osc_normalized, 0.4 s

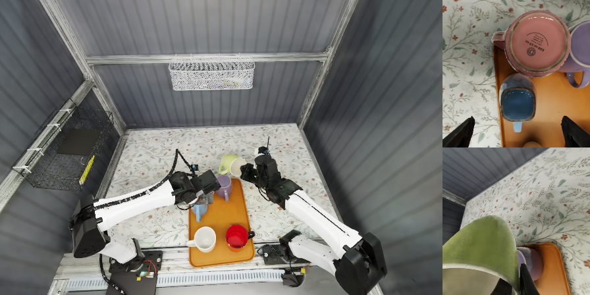R 298 -146 197, 74 39 -55, 0 -81 -58, 6. L 204 59 152, 41 1 -91, -1 -100 -2, 90. Camera -142 -37 874, 64 -2 -77, -4 -100 -1

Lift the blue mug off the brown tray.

[0.000, 0.000, 0.000, 0.000, 0.000, 0.000, 1.00, 0.013, 0.004, -0.212, -0.002, 0.003, 0.000, -1.00]
